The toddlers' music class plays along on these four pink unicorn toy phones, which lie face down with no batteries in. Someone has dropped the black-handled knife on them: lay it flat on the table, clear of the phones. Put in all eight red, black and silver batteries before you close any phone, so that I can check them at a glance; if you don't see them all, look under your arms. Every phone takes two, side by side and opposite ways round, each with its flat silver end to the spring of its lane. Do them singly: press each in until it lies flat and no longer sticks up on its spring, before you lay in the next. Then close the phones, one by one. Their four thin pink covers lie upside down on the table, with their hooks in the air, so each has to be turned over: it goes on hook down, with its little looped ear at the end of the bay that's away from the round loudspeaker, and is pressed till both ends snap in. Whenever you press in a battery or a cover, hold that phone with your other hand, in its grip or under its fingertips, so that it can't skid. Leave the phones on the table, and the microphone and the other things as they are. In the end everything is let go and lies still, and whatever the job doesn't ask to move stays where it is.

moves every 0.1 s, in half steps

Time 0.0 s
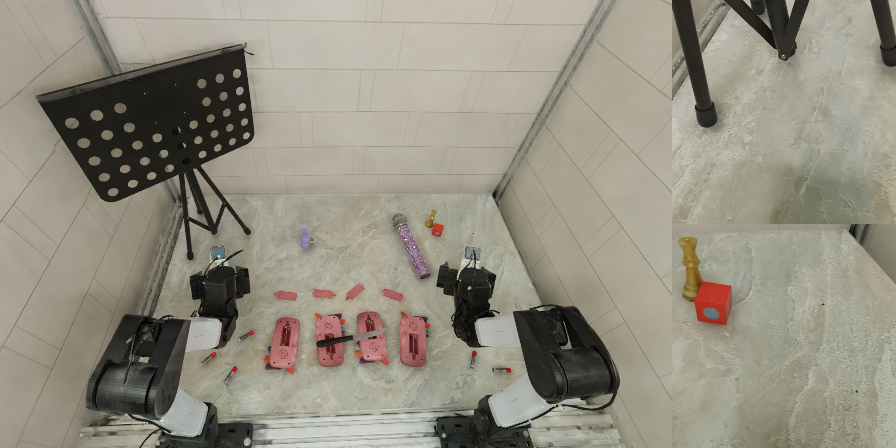C551 R598700381530536588595485473087 L428701374465544583594518530087

R479490466490482500460 L542496480482520505460
R459480434480462499460 L585490461465540509460
R441468404473448499460 L619482444451556514471
R431470397468438500460 L631482436445564516491
R428500389458436500462 L627502427434566521495
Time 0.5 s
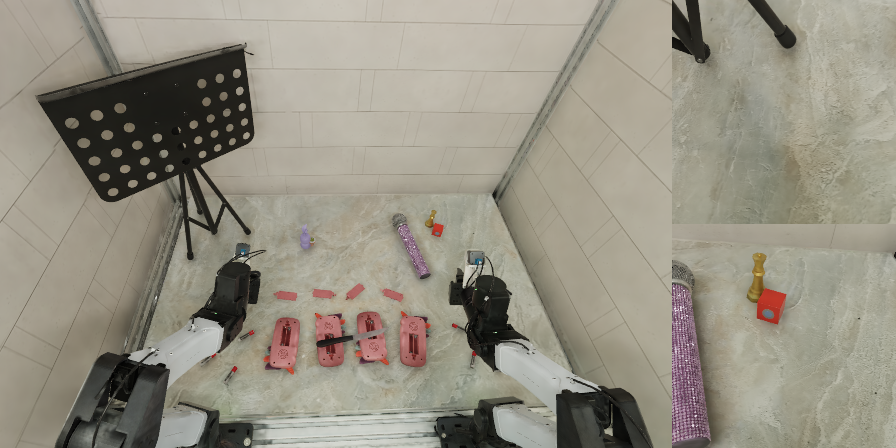C551 R590687369509538592599485496008 L447694369486557581597526499039

R428526377448434499483 L622520413428568526500
R424532373448434502500 L619526408427570528500
R423516374453434506500 L617524405433570529500
R421498375462436512500 L614528404434570531500
R420490373464436515500 L612536406435570533500
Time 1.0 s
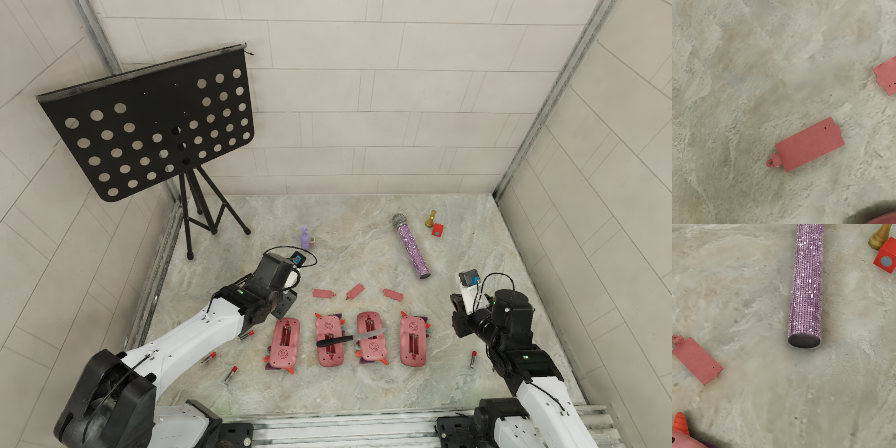C551 R578686348476555580593490535000 L475694356508582556578530445039

R441498404472452512500 L608538406437568532500
R462504438480470509500 L606536407439568532500
R479510466485482506500 L606534407441566531500
R486502480492490503500 L606532410442564533500
R490494490497494502500 L603530410442562533500
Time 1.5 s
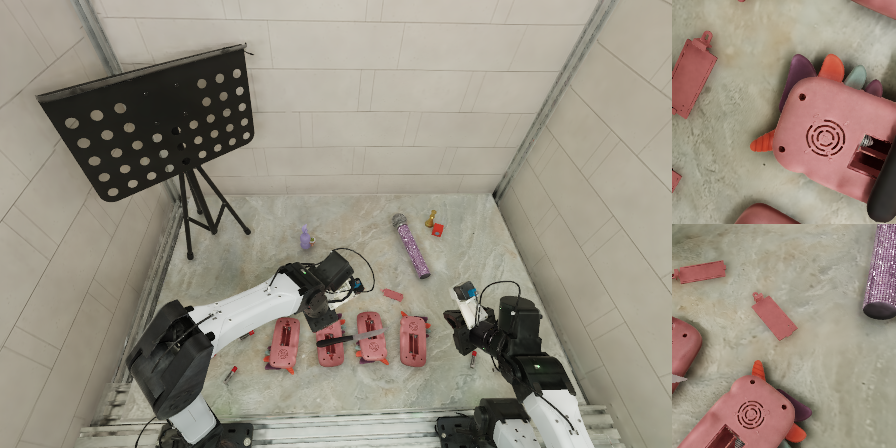C551 R572687339462562569587498549000 L502700343509597522540516410039

R494492495 L600528409443560534500
R496488498 L555518428458540527500
R496488501 L510512447472522519500
R498492501 L475502464483508514500
L472500480488502511500
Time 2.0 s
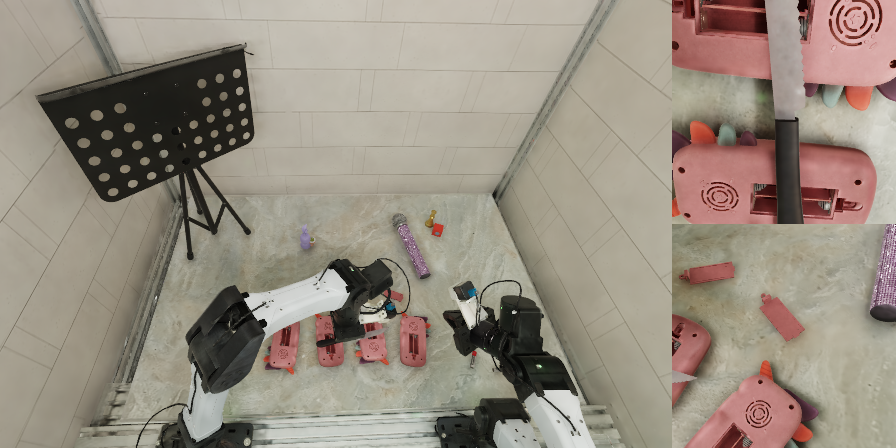C551 R572685338461561568586498551000 L514703335501600503519503402039

L481498486492500506500
L486498490493500505500
L490498492495500503500
L494498495
L498498497
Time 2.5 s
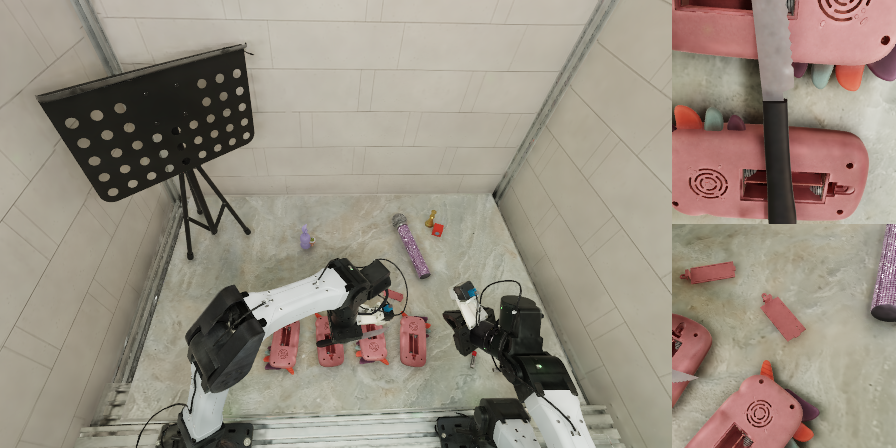C551 R572685338460561568586498551000 L512703333499600499518500402039

hold
hold
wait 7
L496526505
L490554507
L489572505
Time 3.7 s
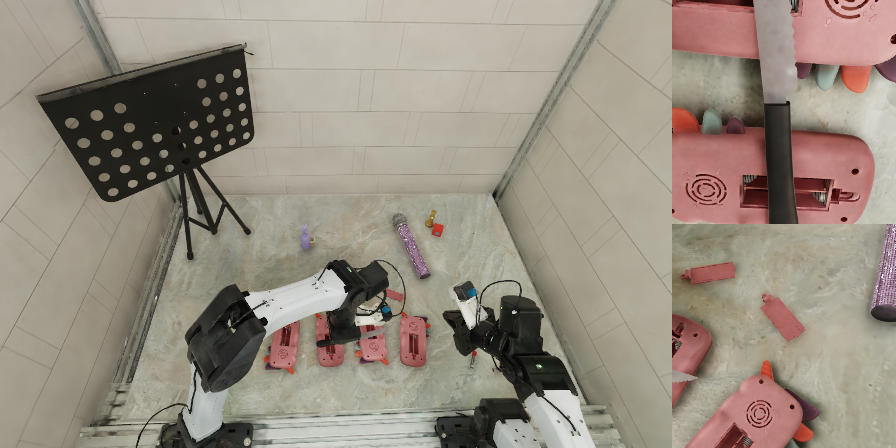C551 R572685338460561568586498551000 L512705333499600499518500402039

L492578503
L503564505
L505560504
L501554502
L497552499
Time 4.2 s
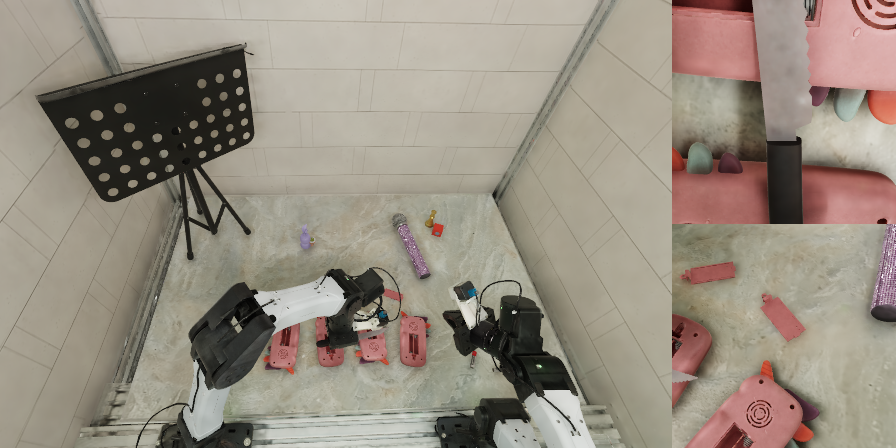C551 R572685338460561568586498551000 L511714334500600500519500402039

L495542496
L493536497
L492528496
L491528494497500507500
L490528492497500507500
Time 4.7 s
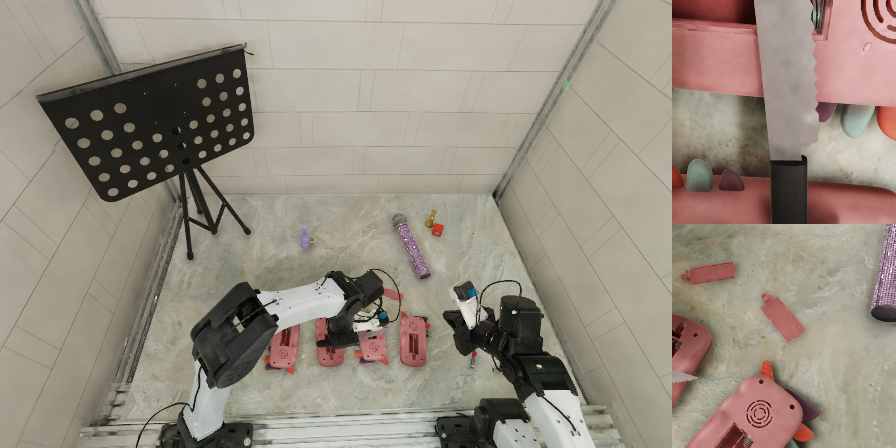C551 R572685338460561568586498551000 L512716335501600501519501402039

L490528492497500507500
L491524494497500507500
L493512497
L497508499
L497508499
L497506499
L497506499
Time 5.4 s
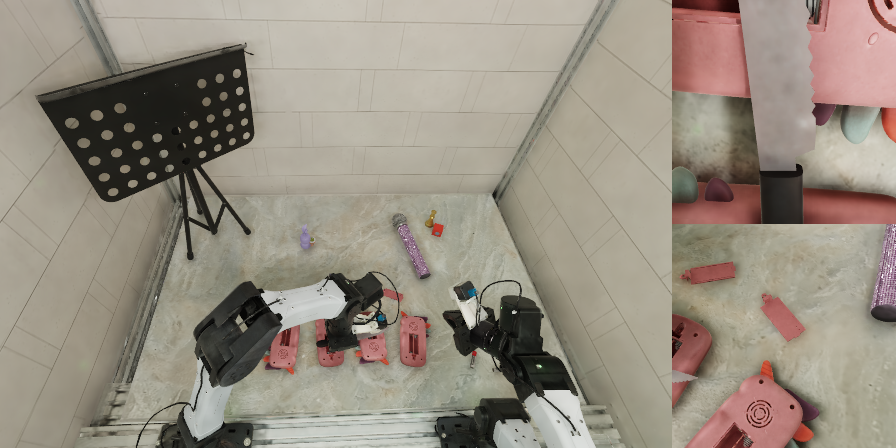C551 R572685338460561568586498551000 L511718334500600500519500402039

L497504499498500501462
L497502499498500501462
L498502497498500501484
L497502495497500502488
L495478496497500502488
L493454500497500502488
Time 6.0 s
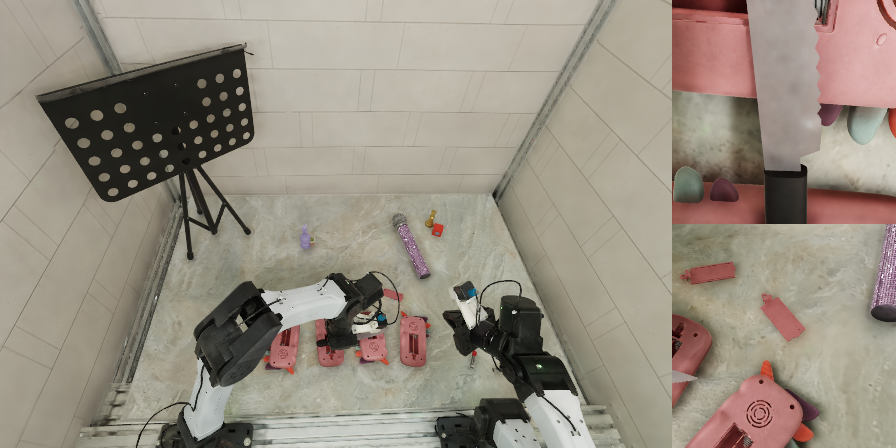C551 R572685338460561568586498551000 L511718334499600500518500402013

L479442515
L467434533
L444442553
L431444565
L422448578505504494490
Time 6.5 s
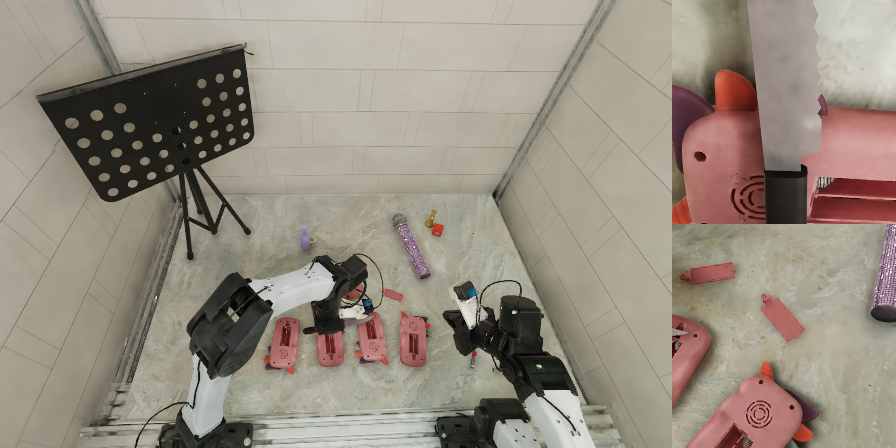C551 R572685338460561568586498551000 L500715343495600496522498402013

L418450586506506491490
L417452591508508490490
L416454597509510492490
L418460596507512493490
L417468591504514495490
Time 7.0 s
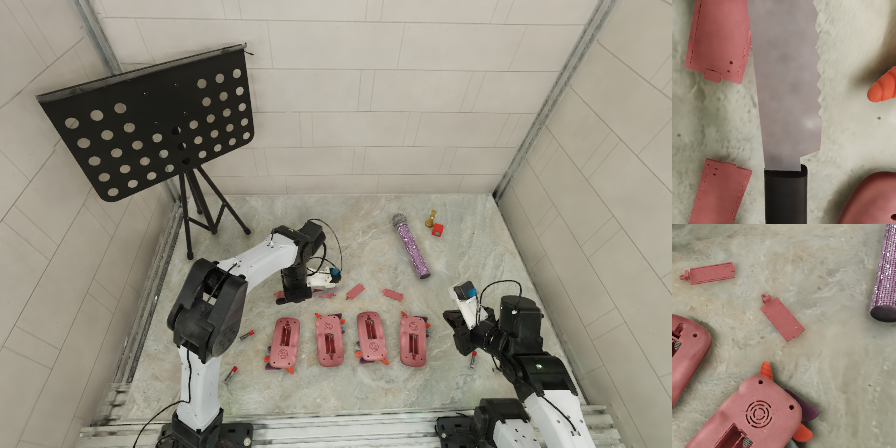C551 R572685338461561568586498551000 L481711362498600500523500403013

L415482588501516497490
L411488583499518498490
L414486579499520498490
L416484580499520498490
L430492568499520498490
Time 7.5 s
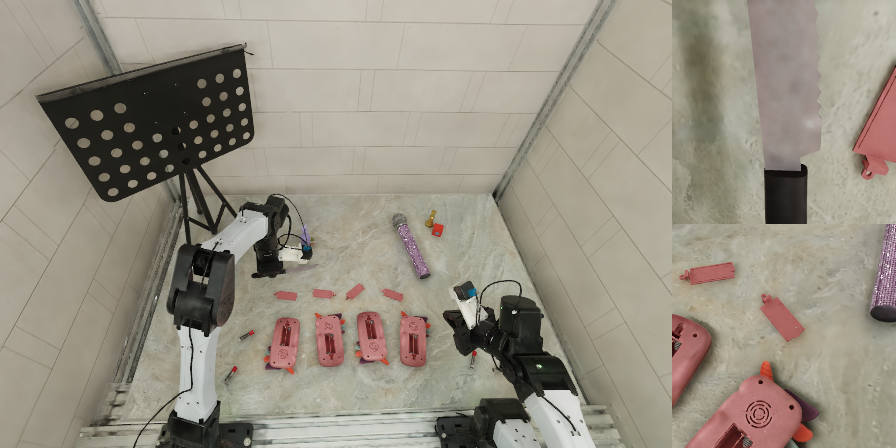C551 R572685338461561568586498551000 L462712381498600500519501402013

L440500554499520498490
L458514531496518498490
L472522522499514498490
L489528512501510497490
L500530510503508498490
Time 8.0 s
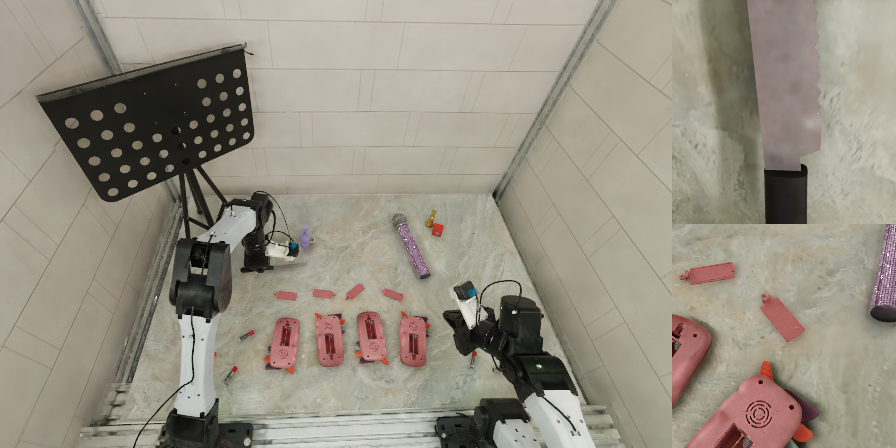C551 R572685338461561568586498551000 L453719387498600498512498401013

L505528507503504498490
L505528504
L503514505
L503502505
L502498503
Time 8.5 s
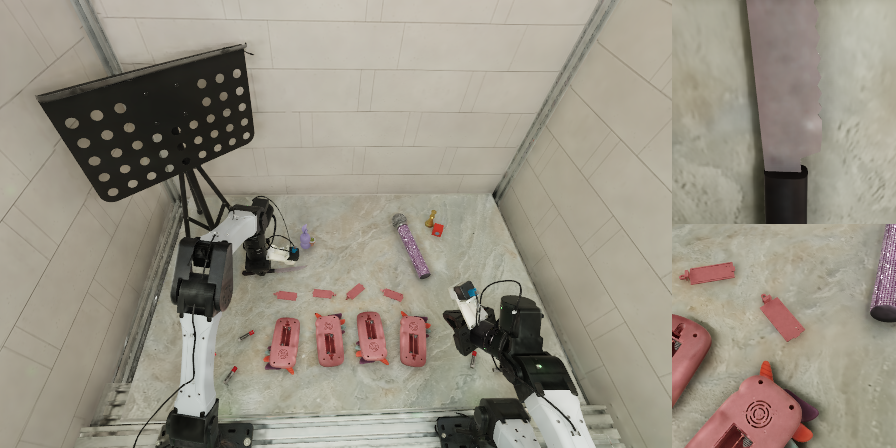C551 R572685338461561568586498551000 L453723388498600499511499401013

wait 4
L501498502501500497522
L501498502501500497522
L503498501501500497518
L504498499
L504498502
L504498502
R497502499 L503458501
R494502499499500503500 L503418501
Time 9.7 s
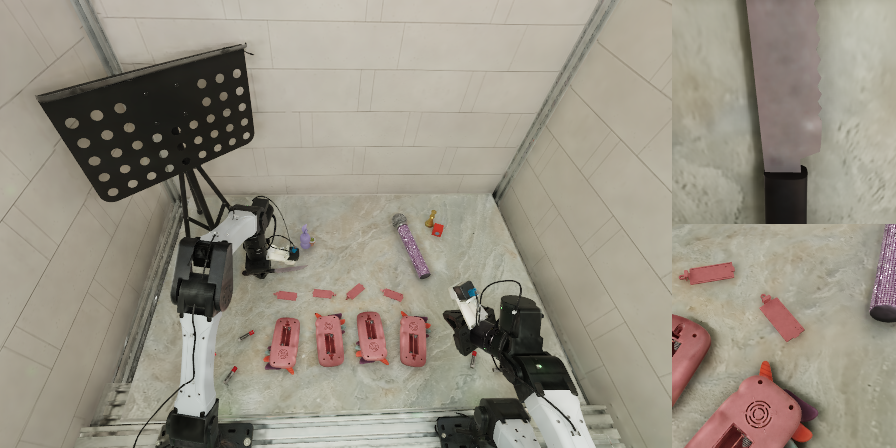C551 R572685339461561569586498551000 L453723388499600498511499401034

R481506496494502509500 L502392503
R467508491489504515500 L504376502
R445516484480508524500 L501382487501490497500
R434522482473514531500 L501388473501480497500
R420530480464522539500 L500404461499458496500
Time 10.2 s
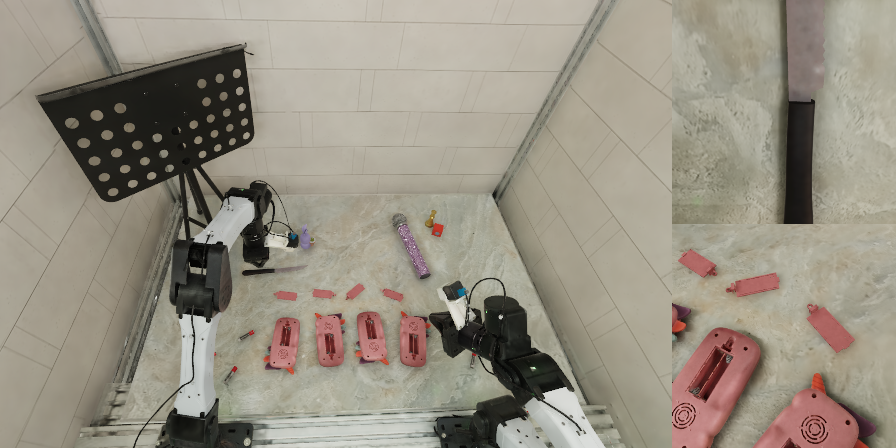C551 R561685336452561563584512553000 L453709389498600499515499401034

R418540479456532542500 L499412457502440492500
R416544480451540546500 L499432452503416491500
R418538486452546547500 L499452442502398489500
R418532491454552549500 L499466442501384487500
R415528493456556552500 L498470451505376487500
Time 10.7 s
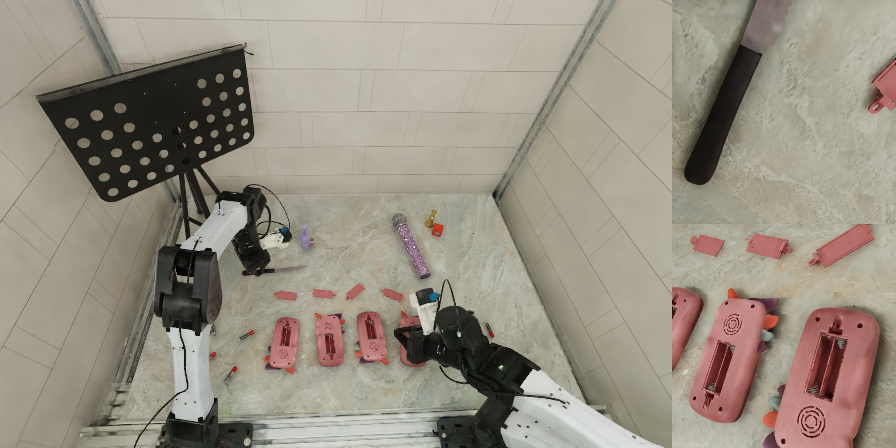C551 R541691329443565551582546533000 L453705377502600494561494421034

R413524494457560554500 L499470460508372487500
R412522495457562557500 L501470463508370487500
R414518499458566558500 L502470467505368487500
R414516499457568561500 L502472467504368485500
R422516500462564561500 L499474464503368486500
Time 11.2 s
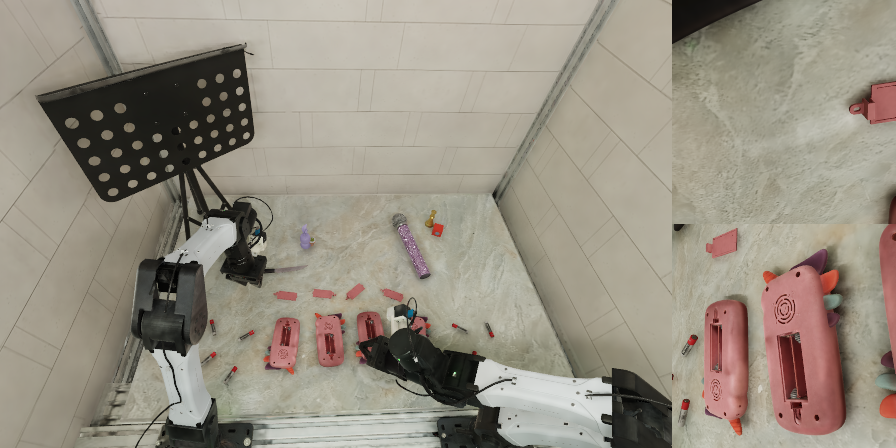C551 R523698324441564549572569496000 L452706367509600496597490478034

R429516503465562558500 L500476461500368486500
R445518509475552551500 L499476464498368487500
R456524511481544542500 L499476464497368485500
R476534514490532531500 L499478464494368485500
R492548510495520521500 L498480462494368485500
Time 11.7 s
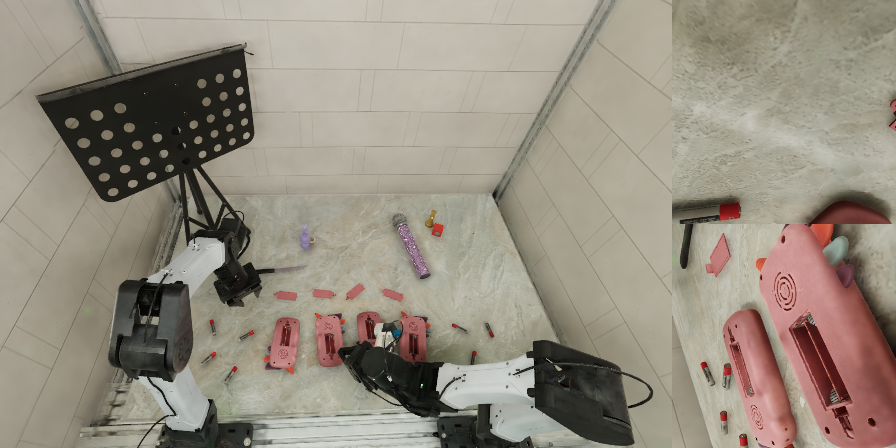C551 R511707324439559554547581465000 L451707355517599499580487559034

R505536507499512513500 L498480462491368484500
R509520503502508506500 L497482461489368484500
R505500504503506505500 L495484462486368483500
R509502503504506502500 L496486459485370481500
R513510501 L498494458483378483500
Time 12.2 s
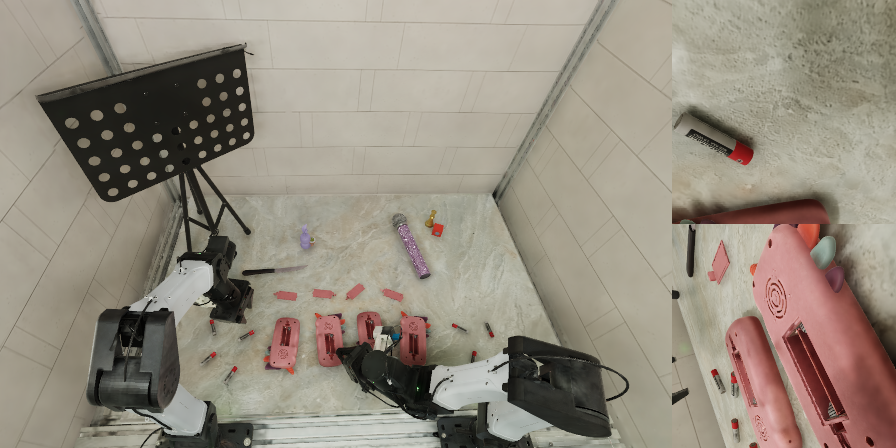C551 R510708325438555556541584463000 L450708344524597504515492599034

R514514500 L498500458484386484500
R515516497500502493500 L496514459488408486500
R513516498498502494500 L496526459492428488500
R509510499 L496516476497452492500
R508510497 L499498496502472496500
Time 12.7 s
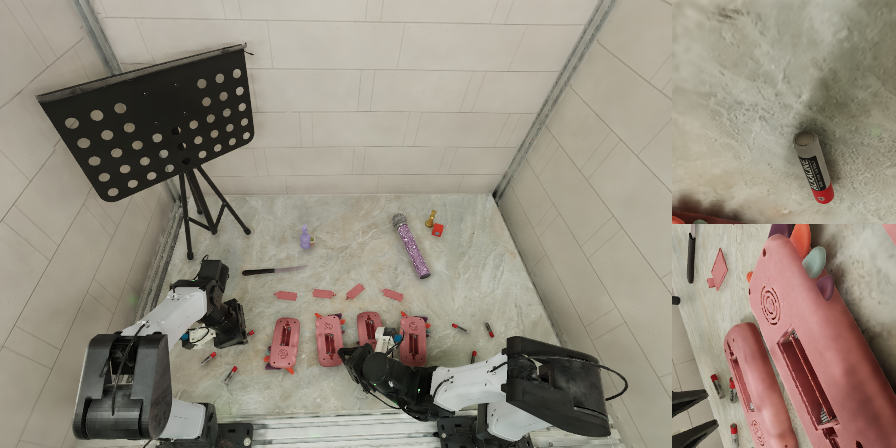C551 R511709325439555557541584463000 L450714334527596505469503595034

R506508498 L501484512506484498500
R503506498 L500482510508490497500
R502504499 L499482506506492498500
L499484503504494499500
L500488500
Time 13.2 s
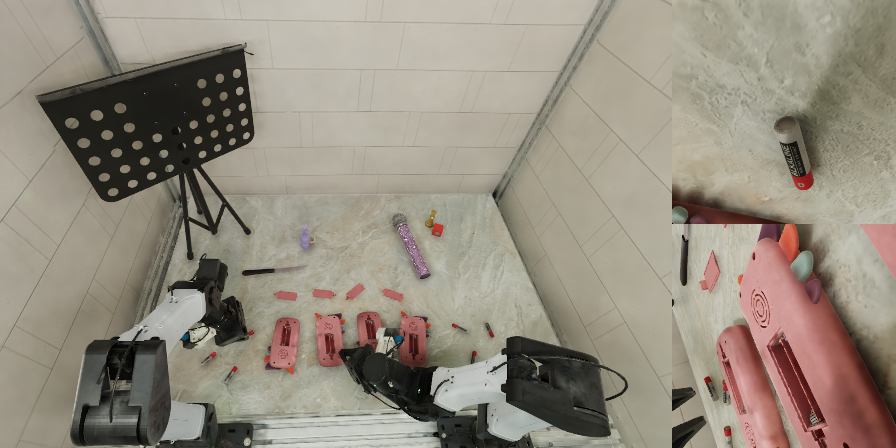C551 R512710324440556557542583462000 L450712336527596511464500593034

L499494498
L499498496
hold
hold
hold
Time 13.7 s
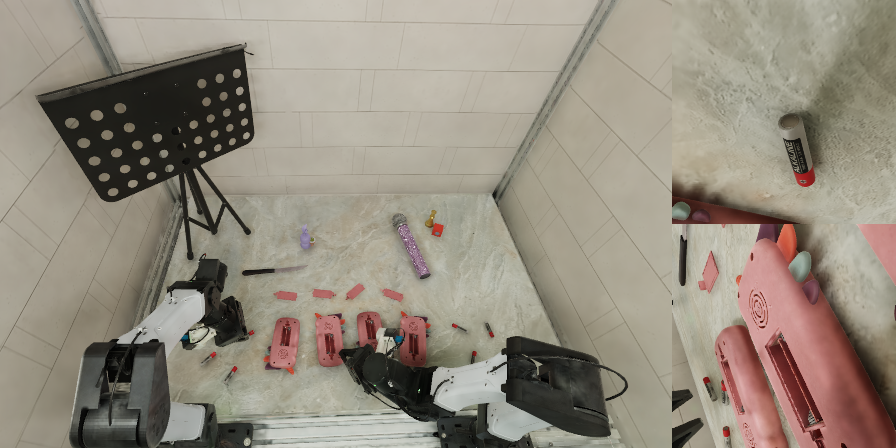C551 R512710324440556557542583462000 L450712336527596510463500593034

hold
hold
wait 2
R496512501 L496518505
R493528500 L493536507
R493524500 L490552507
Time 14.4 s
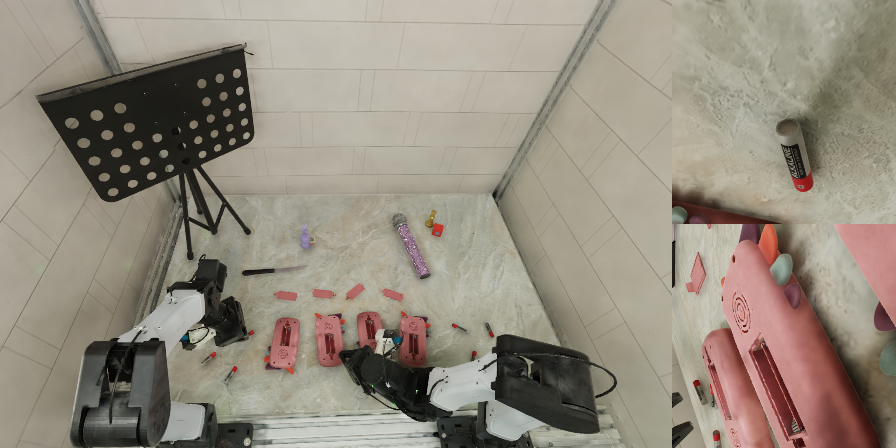C551 R512714324442558556544581462000 L449714336527596511462501593034

R493508500 L491562504
R493488500504498509500 L493554505
R493488500503498508500 L497542507
R497498499 L499534506
R499508498 L499534503
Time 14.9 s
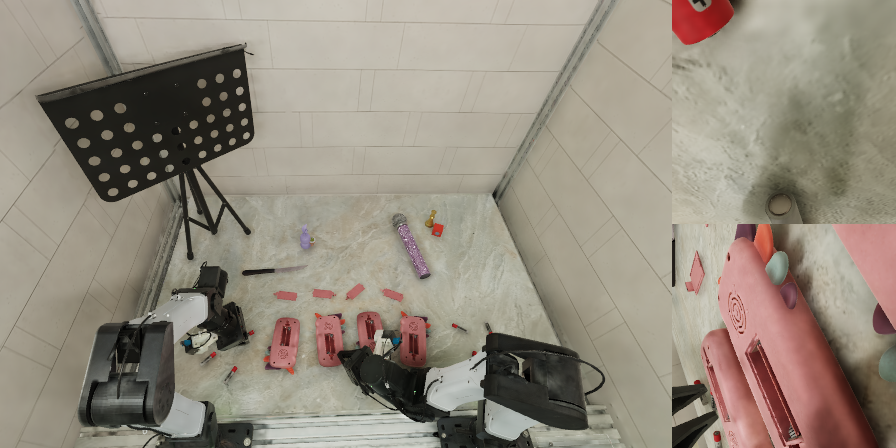C551 R511714325440557557542582462000 L449721337527596510462501592034

R499516498 L498528501
R501520497 L499522498
R501516497 L499514498
R505512497 L499514496
R505508497 L498514494
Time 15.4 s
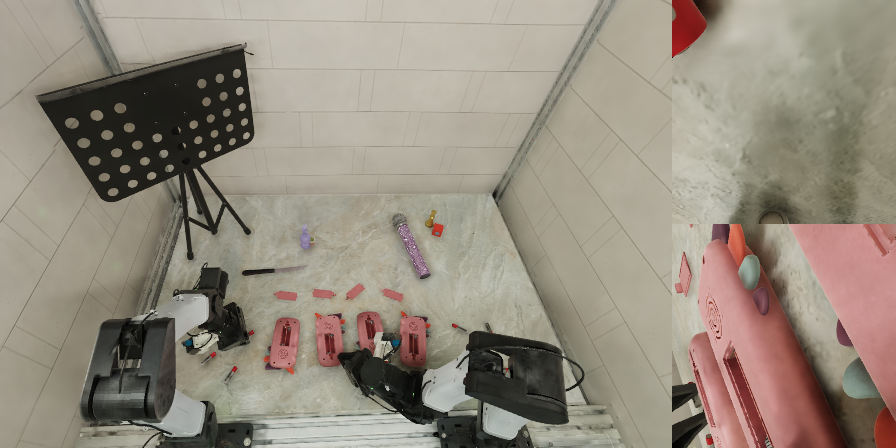C551 R511717325440556557542583463000 L449722337527596511462500592034

R505506497 L498514494
R505508497 L498512494
R505508497 L499510496
R505508497 L499510496497502499466
R505508497 L499510496497502499466
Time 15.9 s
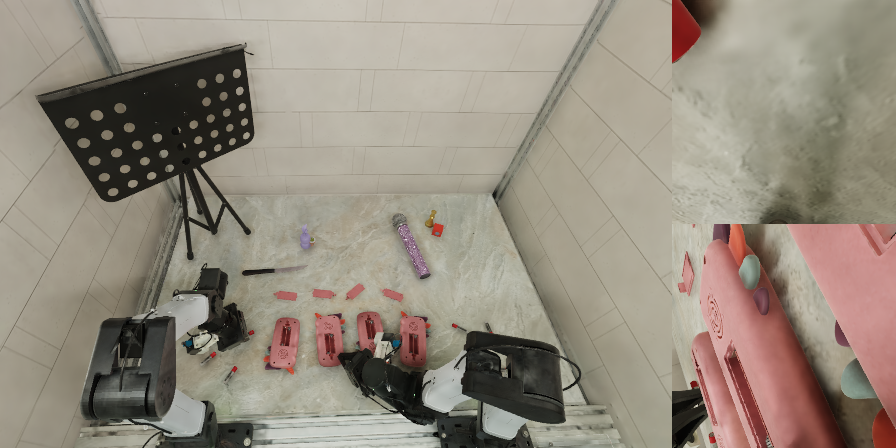C551 R512717325439555557540584463000 L449723338528595512463499593012

R505508497 L500508493497502499487
R505508497 L501508487496500501492
R503506498 L500508490496500501492
R503506498 L499508488496500501492
R503506498 L502476489
R503506498 L504444488496502501492
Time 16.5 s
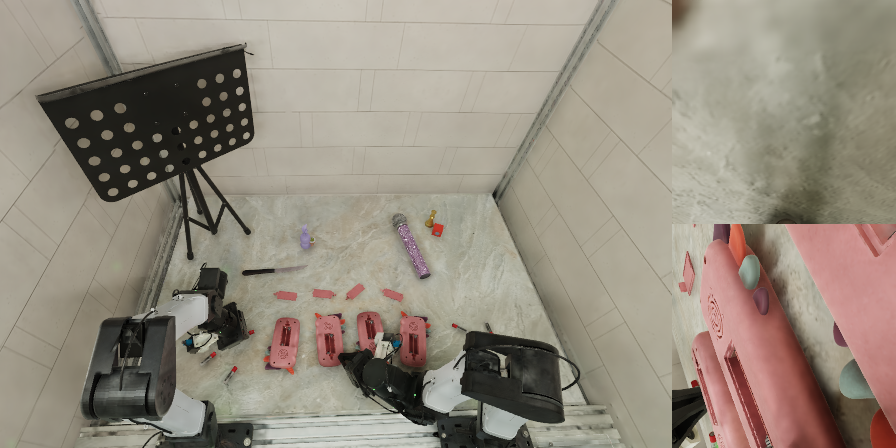C551 R512717324439555557540584463000 L449723337528595511463500593009

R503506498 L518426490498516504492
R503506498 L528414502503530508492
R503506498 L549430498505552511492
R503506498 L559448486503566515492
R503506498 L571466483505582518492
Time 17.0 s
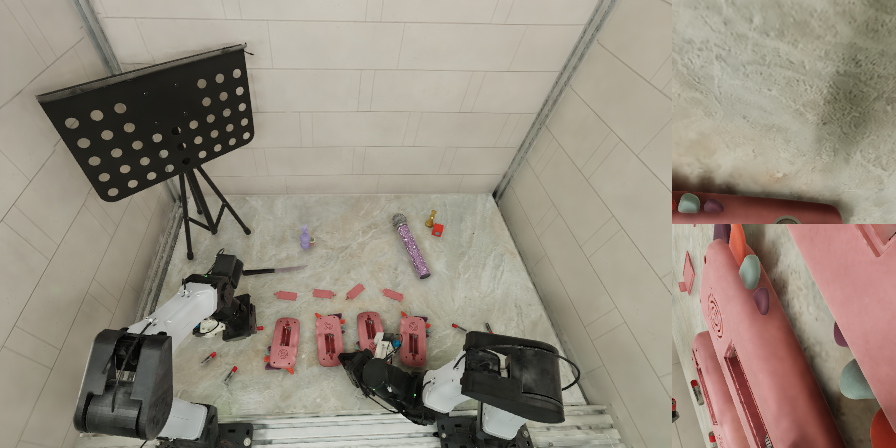C551 R512717324439555557541584463000 L457711337526596506490497599009

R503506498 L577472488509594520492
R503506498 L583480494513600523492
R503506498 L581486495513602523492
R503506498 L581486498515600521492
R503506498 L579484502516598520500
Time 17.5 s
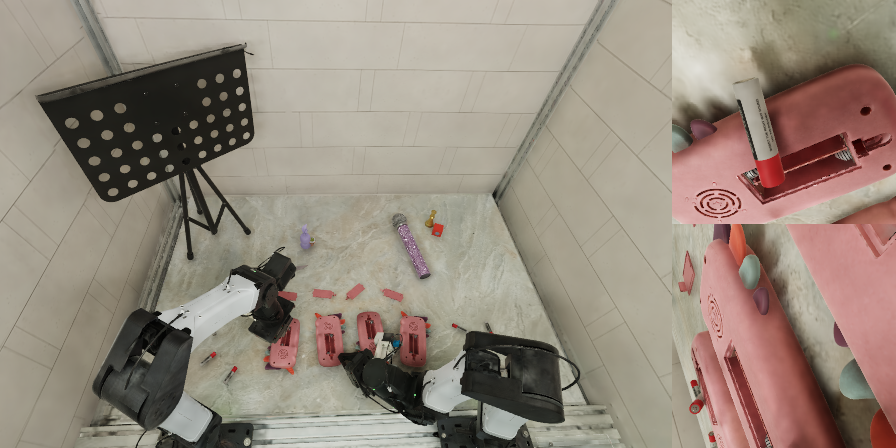C551 R512717324439555557541584463000 L476709334516599498554493584000

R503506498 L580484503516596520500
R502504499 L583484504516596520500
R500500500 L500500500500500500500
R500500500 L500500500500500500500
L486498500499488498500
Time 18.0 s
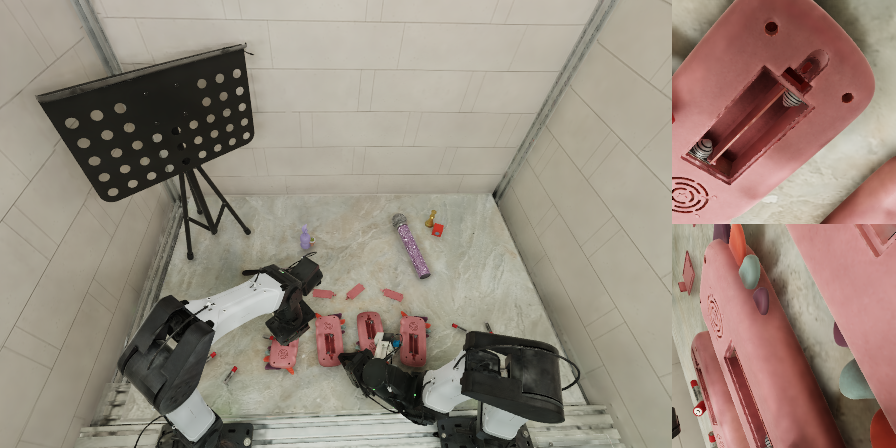C551 R512717324439555557541584463000 L483711333509600496576496564000

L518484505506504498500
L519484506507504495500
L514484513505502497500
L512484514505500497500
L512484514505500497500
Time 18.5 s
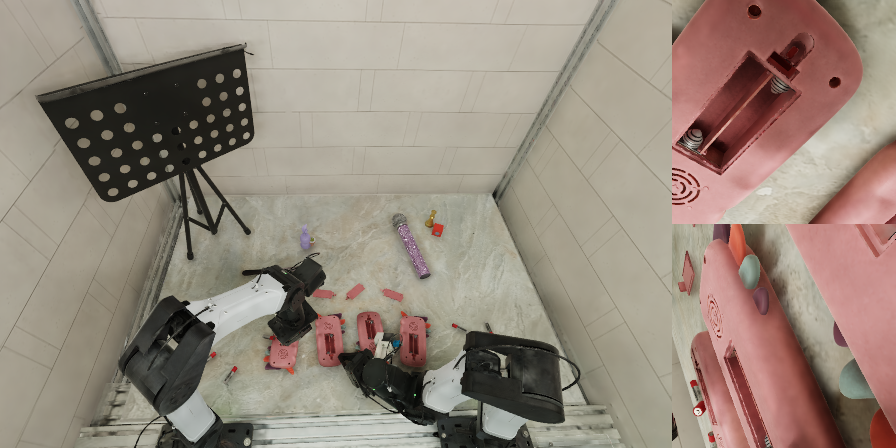C551 R512717324439555557541584463000 L485710334509600497578495563000

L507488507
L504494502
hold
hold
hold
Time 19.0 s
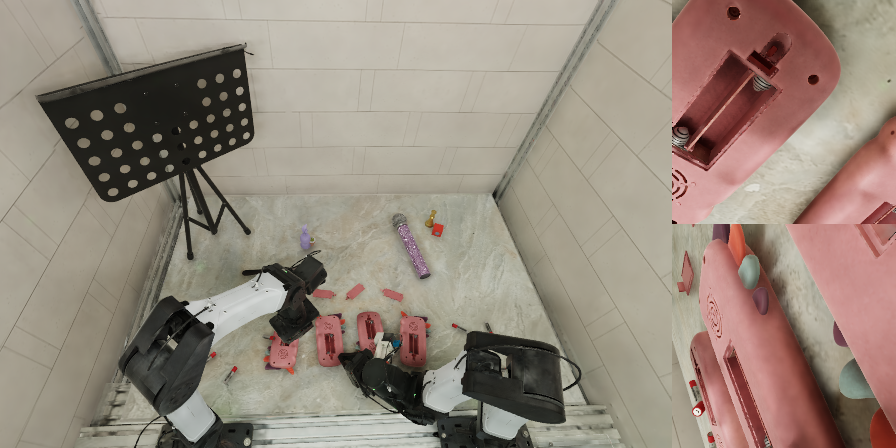C551 R512717324439555557541583463000 L486709334510599498578493563000

hold
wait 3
L472498505495486496523
L446498510487474492523
L421498513482462488516
L412498507480456485500
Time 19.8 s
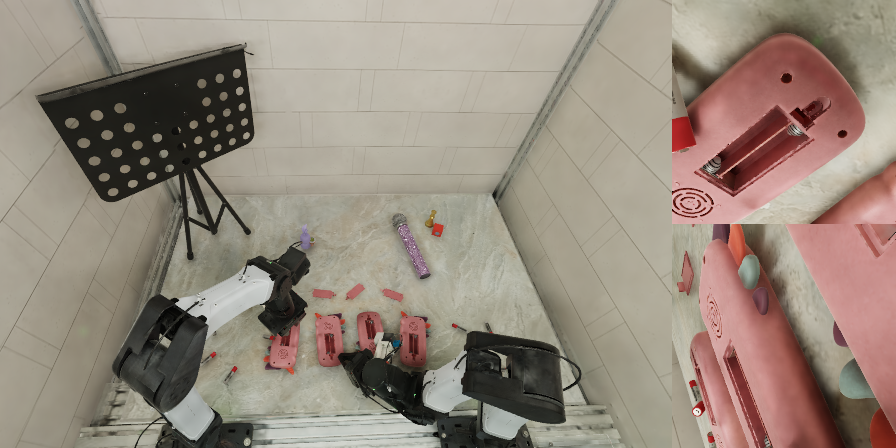C551 R512717324439555557541583463000 L477708338514599495567494574023

L417500496478458482500
L423500495478458479500
L453500491484472484500
L481500484489488488500
L504500481493500493500
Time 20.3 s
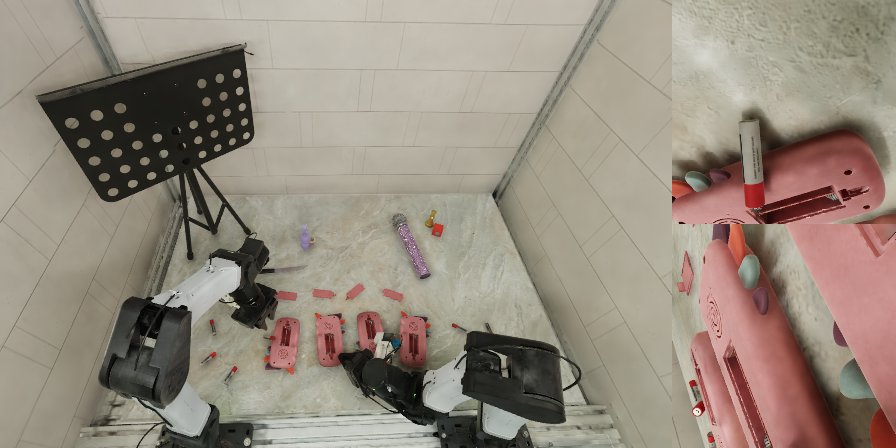C551 R512717324439555557541583463000 L465708340523597491547497588023

L506502481494502495500
L503502483495502496500
L501502484
L501502487
L499502491
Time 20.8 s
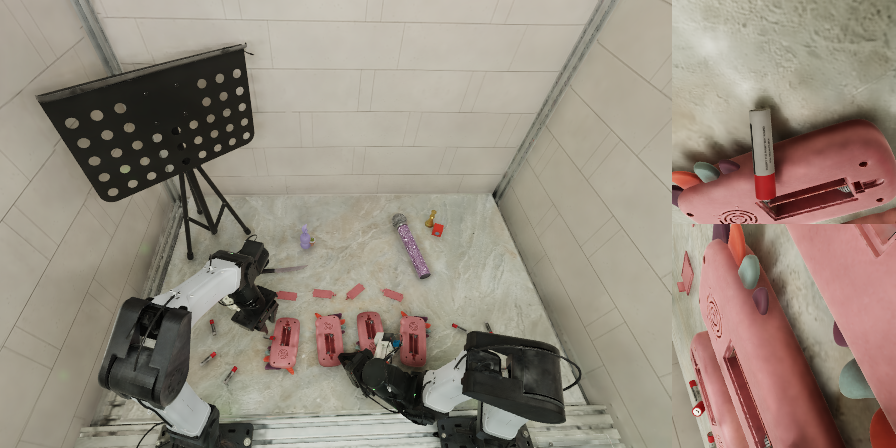C551 R512717324439555557541583463000 L465708338525596489547498588023

hold
hold
hold
hold
L492524498499498503500
L487548495496496505500
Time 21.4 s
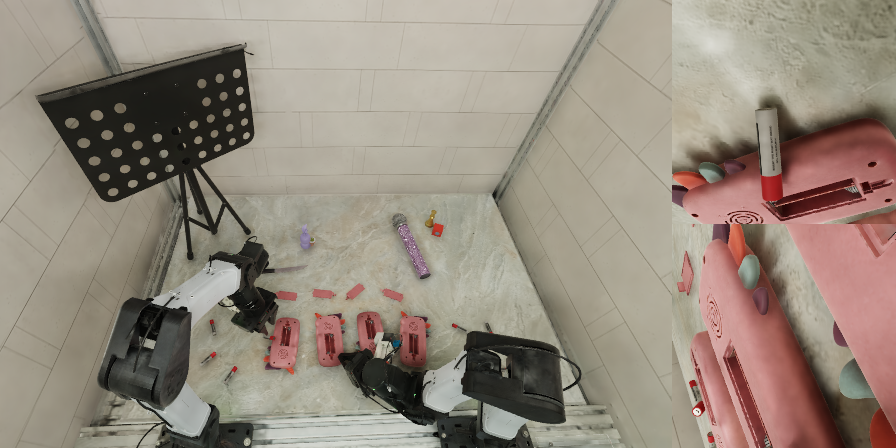C551 R512717324439555557541583463000 L465710337525596488548499588023

L485560496
L485562506
L487554514
L491544516
L494532516
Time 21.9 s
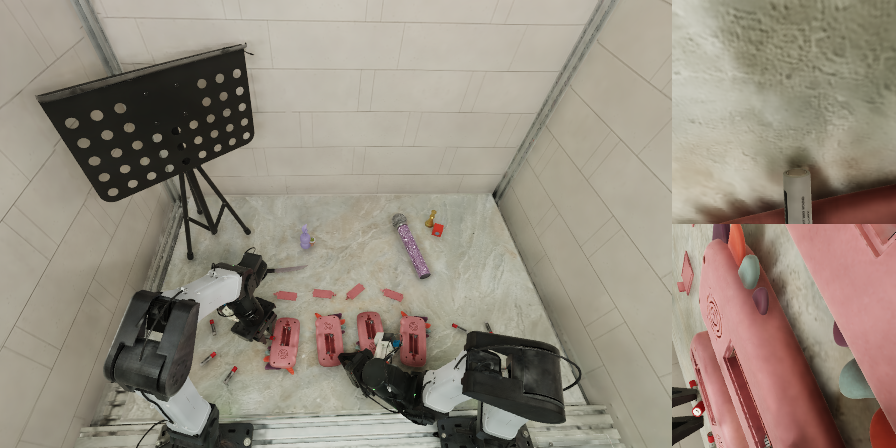C551 R512717324439555557541583463000 L464718335525596486547500588023

L495526513
L495522511
L493522507
L493520505
L493518505
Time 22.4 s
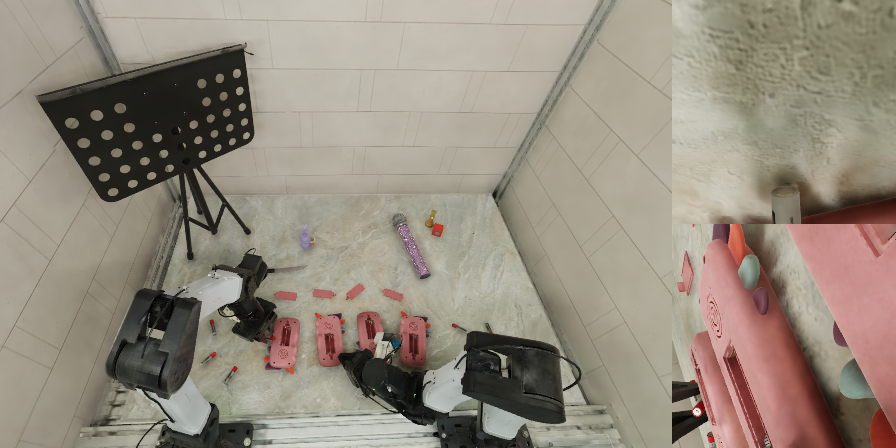C551 R512717324439555557541583463000 L464719336525596488547499588023

L493516505
L493516505
L493514505
L495512503
L495506503501500502477
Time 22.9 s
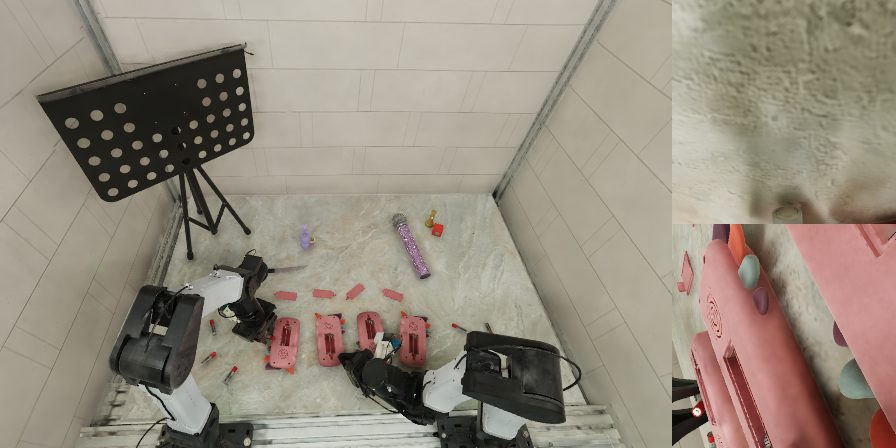C551 R512717324439555557541583463000 L463721336524596487547500588016

L498502504501500502477
L498500501500500500492
L500500500500500500492
L500500500500500500492
L494492502
L488482504501502502492
L480480506508510512492
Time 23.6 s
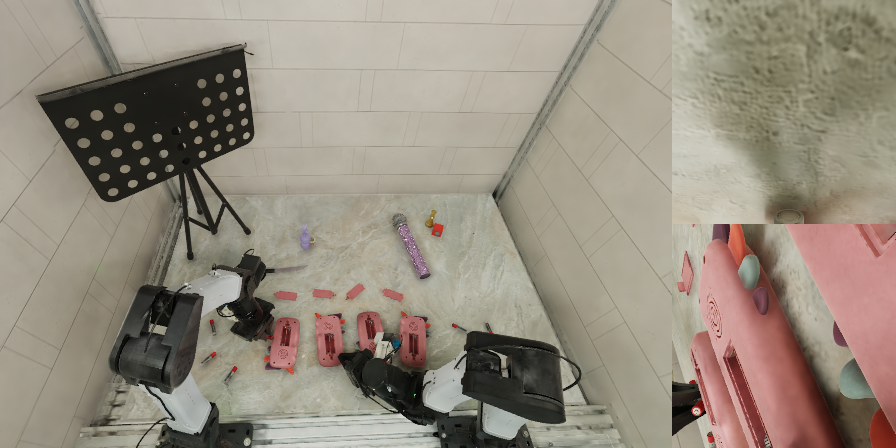C551 R512717324439555557541583463000 L462721337524596488547500588009

L475476510516518523492
L470476516529528536492
L465478519539536546492
L462488519542540551492
L457496522545538554492
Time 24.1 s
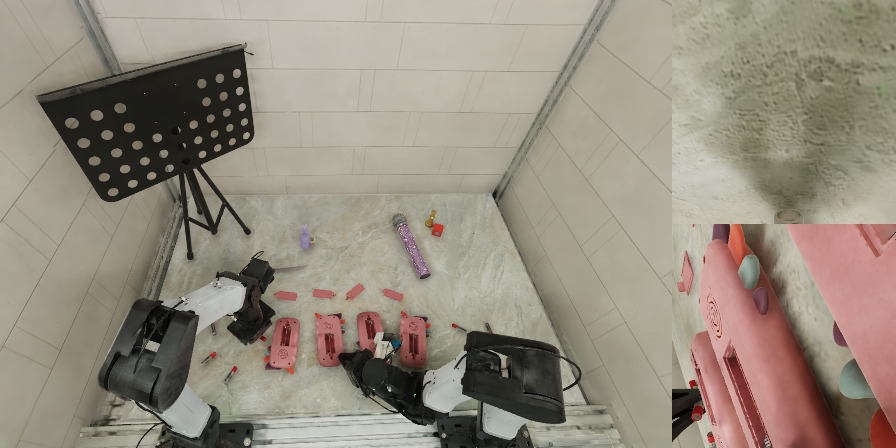C551 R512717324439555557541583463000 L457720337499600501563500578009

L462498529543530548492
L468496534540524540492
L478494535534514528492
L487494534527510518492
L495498528520506511492
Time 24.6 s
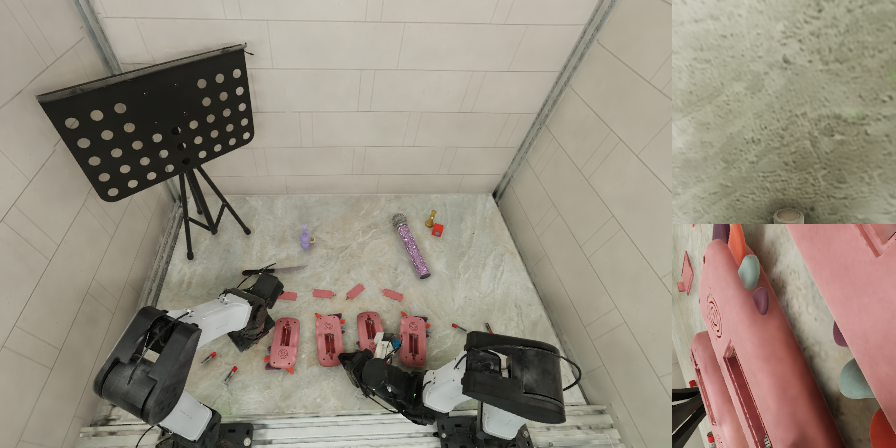C551 R512717324439555557541583463000 L452722338480597517572503569009

L498502521513504505492
L500502514509502503492
L501500512508502502492
L500500507
L502500506
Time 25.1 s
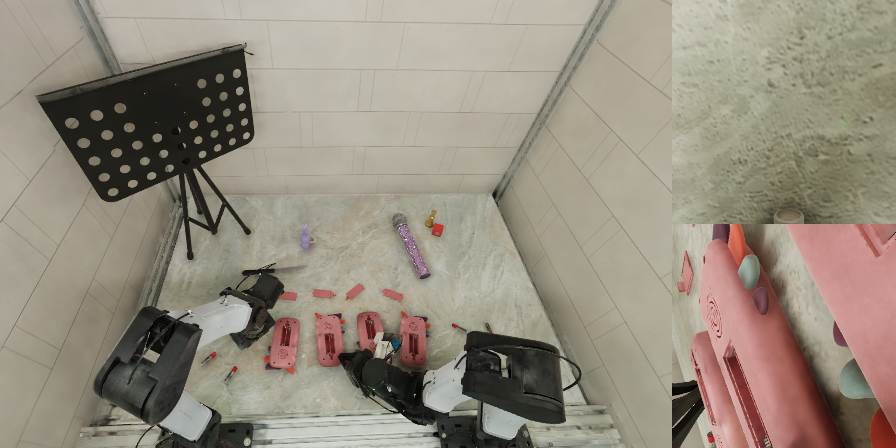C551 R512717324439555557541583463000 L451723340479596521573501568009

L502500503
hold
hold
hold
hold
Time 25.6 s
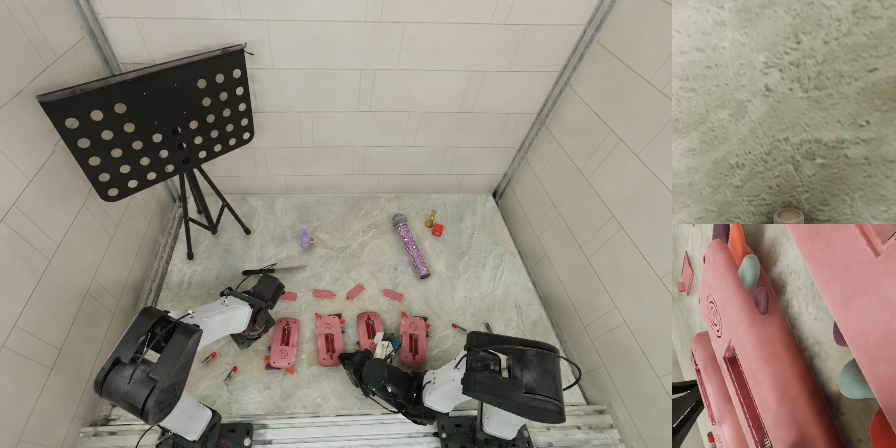C551 R512717324439555557541583463000 L451723341478595522573501568009

L503500501500500500520
L503500501499500498520
L503500501499500498515
hold
hold
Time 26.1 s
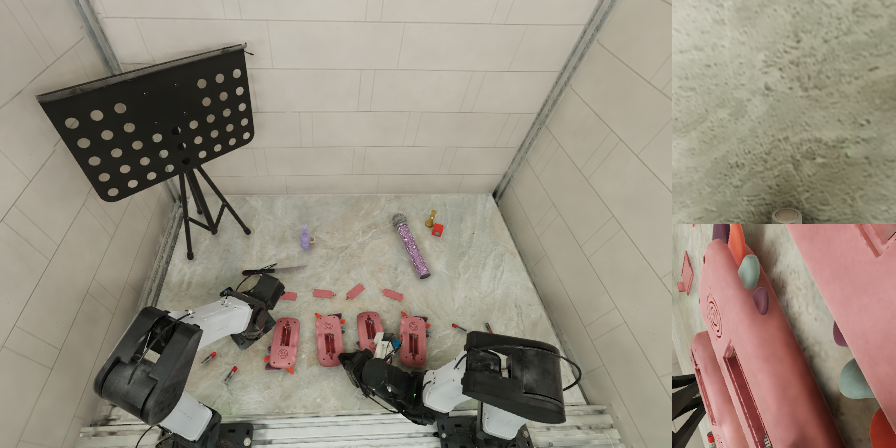C551 R512717324439555557541583463000 L451723340478595522573501568028

hold
L501488502496500498500
L501476502492502496500
L500468500476502487500
L500464500464502479500
L499466496453502467500
L501474480442504458500
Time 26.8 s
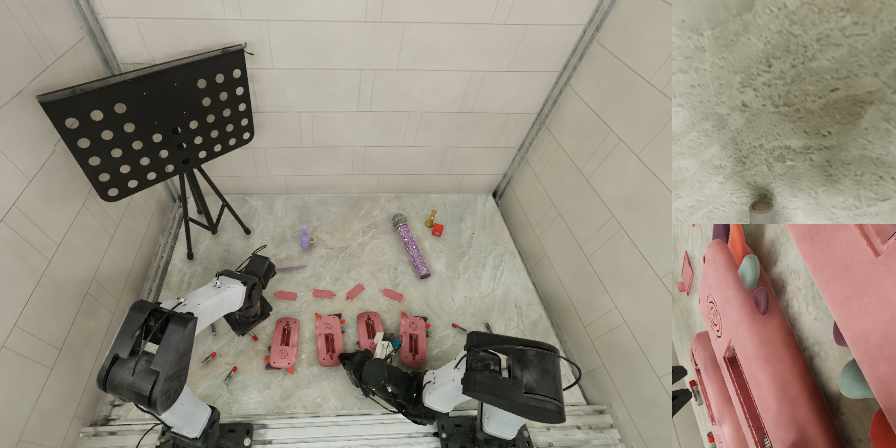C551 R512717324439555557541583463000 L451717344490599508573501569028

L504476468438504446500
L511474463438504436500
L517478464456504450500
L519482465472506466500
L522486468483508483500
